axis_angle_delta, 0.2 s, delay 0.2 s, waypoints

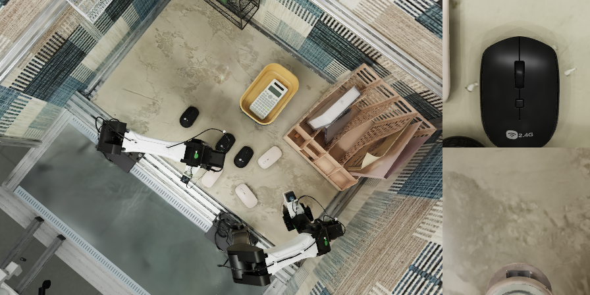R 222 -391 111, 21 40 -89, 88 -47 0, 35. L 161 1 90, 0 0 -100, -16 99 0, 75. Camera 202 -97 1187, 3 5 -100, 62 -79 -2

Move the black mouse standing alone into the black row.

right position: 9.1 8.3 3.1; rotation: -0.18 0.00 -0.98 16.7; gripper: 2.0
left position: 0.3 -0.1 -6.4; rotation: 0.81 0.10 0.58 0.5; gripper: 7.6
